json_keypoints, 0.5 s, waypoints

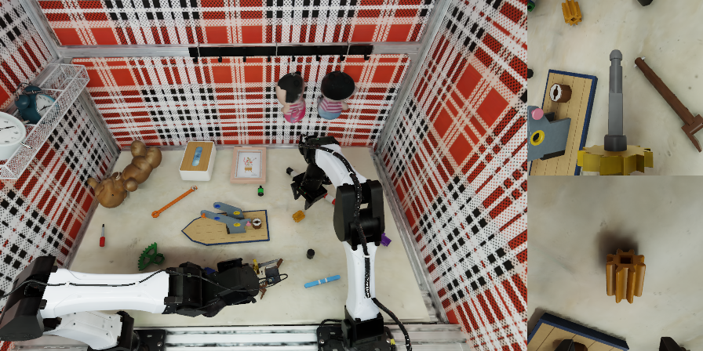R 402 -197 94, -10 20 -98, -80 -59 -4, 48. L 144 -26 160, 60 -39 -70, -80 -24 -55, 14. Camera -133 -64 879, 64 0 -77, -1 -100 -1
{"right": {"points": [413.8, -221.3, 211.0, 429.8, -177.1, 95.5, 374.9, -217.6, 92.5]}, "left": {"points": [72.2, 20.2, 243.9, 130.1, -30.5, 150.3, 157.4, -22.3, 168.9]}}

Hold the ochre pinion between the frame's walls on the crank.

{"right": {"points": [416.1, -220.3, 203.6, 430.0, -181.1, 85.9, 374.1, -221.2, 86.1]}, "left": {"points": [72.2, 20.2, 243.8, 135.7, -28.8, 154.0, 151.8, -24.0, 164.9]}}
